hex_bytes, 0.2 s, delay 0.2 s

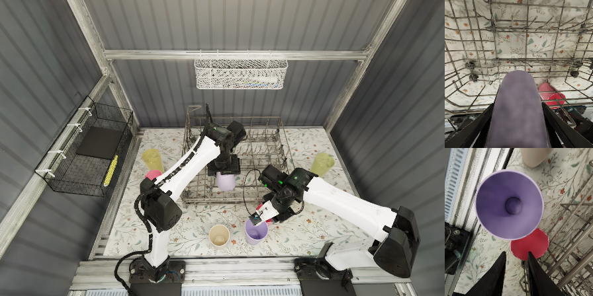R 179 739 278, -15 99 -5, -49 -3 87, 33. L 10 664 411, 9 99 8, 100 -9 2, 70. Camera 884, 0 77 63, 100 0 0

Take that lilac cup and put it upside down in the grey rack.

8048067FF8078047F7A2E7FC7FD8028037F4808B16
